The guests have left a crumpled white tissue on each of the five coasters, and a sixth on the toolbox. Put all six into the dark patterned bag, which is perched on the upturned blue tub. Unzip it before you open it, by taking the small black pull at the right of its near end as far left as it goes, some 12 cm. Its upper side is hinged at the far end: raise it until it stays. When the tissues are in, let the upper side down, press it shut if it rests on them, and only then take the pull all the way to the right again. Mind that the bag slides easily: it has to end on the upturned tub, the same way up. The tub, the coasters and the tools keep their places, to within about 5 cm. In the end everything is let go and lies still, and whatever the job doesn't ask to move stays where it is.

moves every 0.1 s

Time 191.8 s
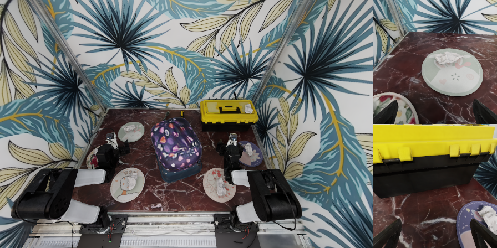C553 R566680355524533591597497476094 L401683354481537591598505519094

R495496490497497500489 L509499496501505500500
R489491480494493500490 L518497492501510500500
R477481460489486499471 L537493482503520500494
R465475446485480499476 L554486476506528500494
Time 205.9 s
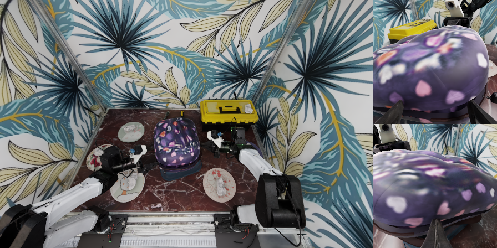C553 R521659338407528524526501597000 L466660322589520542542505409081

R495472496499498502500 L507473504492490490500
R495474497499498502500 L509474505492484489500
R495477497499498502500 L509476507493481489500
R495479497499498502500 L509478509493479488500
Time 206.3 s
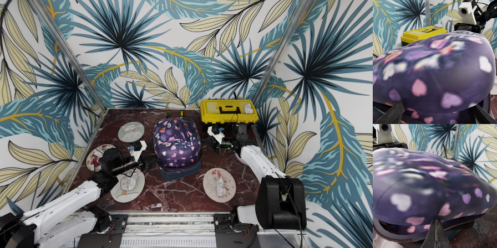C553 R521653340407528525526500597000 L467654324582516555556497417081

R495483495498498502500 L506481508491484488500
R494486494497497502500 L504482507489489488500
R497487497497497503500 L499483509491493490500
R500487502498497503500 L495482513493495492500
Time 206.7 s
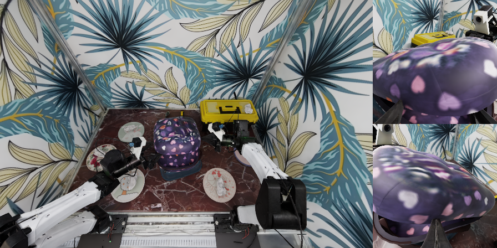C553 R521649341407528525526500597000 L468650327576513564565485425081

R507488504498497503500 L495477515496495493500
R515488506498498502500 L496471516498495494500
R525494498 L495457526500491494500
R533499490 L493447534501488494500
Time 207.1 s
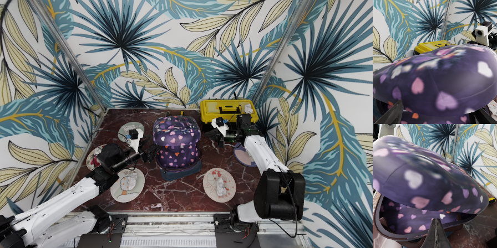C553 R526645344407527523525501597000 L468638333574508567567481429081

R528511472492508496532 L491440549502488493500
R520519459487516492532 L490439558502490492500
R512527444483523487540 L491447568502495492500
R512528442483528483534 L494453571502499492500
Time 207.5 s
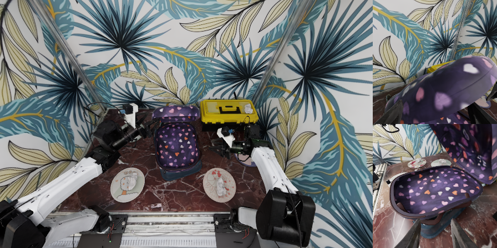C553 R532650330413537532538509592049 L465618353566498575573479435081

R518535449482532482540 L498463575502505492500
R523544454479534482525 L501468578504509491500
R525547461476535482510 L503479574505512491500
R525547464475536482500 L504488569505514491500
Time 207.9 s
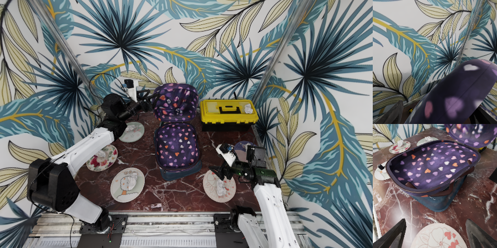C553 R535659313432556547563512577081 L464610382568490572569475432081

R527547465475537482500 L505495556504514492500
R531549464475539482500 L505497548505513493500
R536550462475541482500 L504498532504511495500
R539551461476542481500 L503499522503509496500
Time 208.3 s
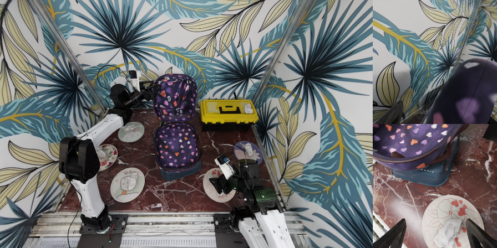C553 R539669300456575549582513555081 L465610399574483565560473424081

R540548464479540481500 L497500503502506497500
R540542469483539482500 L492499490501504498500
R537530481489534485500 L475504481
R532521489494529488500 L461506476
